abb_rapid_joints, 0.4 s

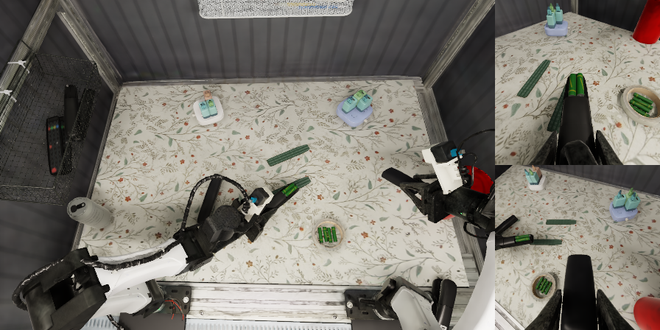R joints -35 61 66 -72 -45 -50, 240 -320 256, 62 44 -65, 49 -86 -12, 32. L joints -55 79 26 27 -5 -3, 229 -5 119, 58 -70 -43, -77 -64 0, 34. Camera -1 -3 868, 42 7 -90, 2 -100 -6
T_ROB_R: MoveAbsJ [-34.8,61.0,65.8,-71.5,-45.3,-50.4], vmax, fine, tool0;
T_ROB_R: g_MoveTo 32.2;
T_ROB_L: MoveAbsJ [-55.3,78.6,26.5,27.2,-4.9,-2.5], vmax, fine, tool0;
T_ROB_L: g_MoveTo 33.8;

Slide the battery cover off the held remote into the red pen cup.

T_ROB_R: MoveAbsJ [-42.3,66.4,71.8,-73.8,-37.8,-49.3], vmax, fine, tool0;
T_ROB_R: g_MoveTo 0.0;
T_ROB_L: MoveAbsJ [-55.1,78.7,26.3,27.8,-4.8,-2.5], vmax, fine, tool0;
T_ROB_L: g_MoveTo 0.0;
